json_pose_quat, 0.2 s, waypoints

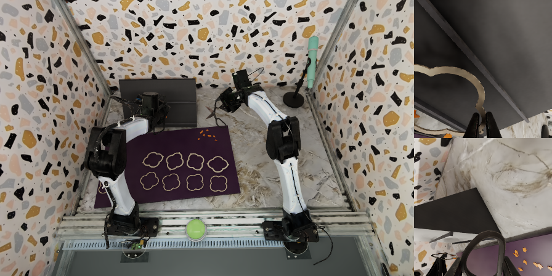R 542 -33 141, 40 58 -71, -46 -54 -70, 39. L 510 230 136, 81 -11 -57, 44 -54 72, 6. Camera -199 -11 928, 56 4 -82, 3 -100 -2
{"right": {"position": [0.542, -0.033, 0.141], "rotation": [0.368, -0.873, 0.305, -0.099], "gripper": 0.039}, "left": {"position": [0.510, 0.230, 0.136], "rotation": [0.264, 0.791, 0.403, 0.378], "gripper": 0.006}}

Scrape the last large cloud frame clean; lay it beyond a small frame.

{"right": {"position": [0.541, -0.033, 0.142], "rotation": [0.366, -0.872, 0.309, -0.100], "gripper": 0.000}, "left": {"position": [0.491, 0.200, 0.186], "rotation": [0.271, 0.794, 0.274, 0.471], "gripper": 0.000}}
